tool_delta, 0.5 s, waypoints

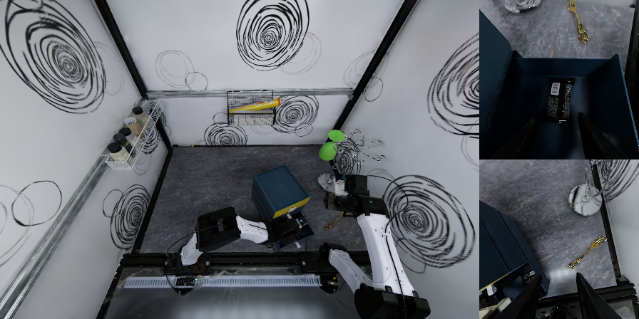R 411 692 339, 8 87 48, 99 0 -17, 51. L 257 855 268, 63 70 33, 42 6 -91, 56. Camera 893, 0 76 65, 100 0 0

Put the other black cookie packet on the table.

R500500500500500500501 L501500532500500500501
